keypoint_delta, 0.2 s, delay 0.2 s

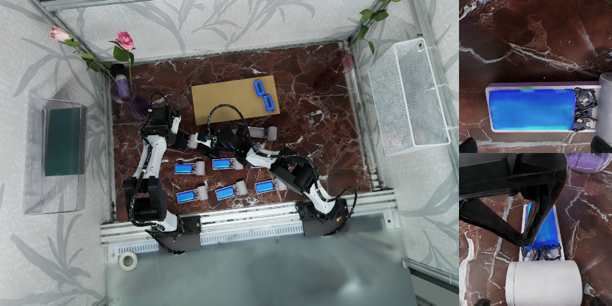R -129 1071 217, -89 43 17, 19 2 98, 74. L -232 1054 223, 4 99 12, 98 -2 -20, 86. Camera 1103, 0 99 16, 100 0 0

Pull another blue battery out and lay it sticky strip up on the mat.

R487501504498496508498493499 L502512511503501508493499506
